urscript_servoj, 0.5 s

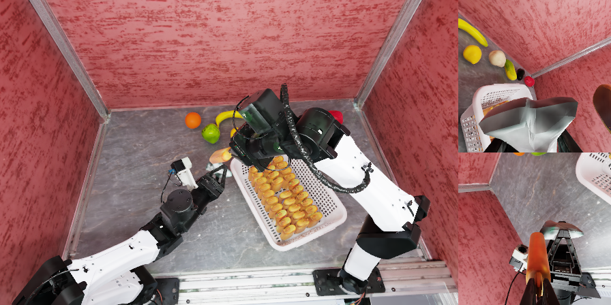R joints 52 100 128 -77 0 90, 257 23 354, 40 51 -77, -48 -60 -64, 5. L joints -46 63 24 35 -13 -63, 278 64 225, 83 -56 -7, -21 -43 88, 41. Camera -107 44 890, 56 -1 -83, -5 -100 -2
servoj([0.9076, 1.7526, 2.2277, -1.3480, -0.0035, 1.5753]) # right
rq_move(240) # right
servoj([-0.8064, 1.0977, 0.4125, 0.6125, -0.2210, -1.0977]) # left
rq_move(141) # left

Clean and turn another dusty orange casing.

servoj([0.9109, 1.8065, 2.2275, -1.3446, 0.0127, 1.5664]) # right
rq_move(255) # right
servoj([-0.8133, 1.1015, 0.4119, 0.6111, -0.2217, -1.0957]) # left
rq_move(171) # left
